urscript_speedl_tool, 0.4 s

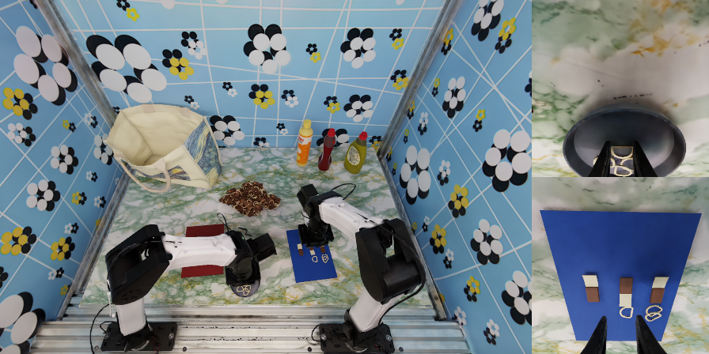R 149 830 385, 0 100 -1, 99 0 12, 25. L -76 871 279, 0 100 0, 99 0 16, 20. Camera 886, -1 77 63, 100 1 0

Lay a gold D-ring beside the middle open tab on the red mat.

speedl(in_tool([0.000, 0.000, 0.000, 0.00, 0.00, 0.00]), a=5) # right
rq_move(189) # right
speedl(in_tool([-0.004, -0.001, -0.067, 0.00, 0.01, 0.00]), a=5) # left
rq_move(222) # left
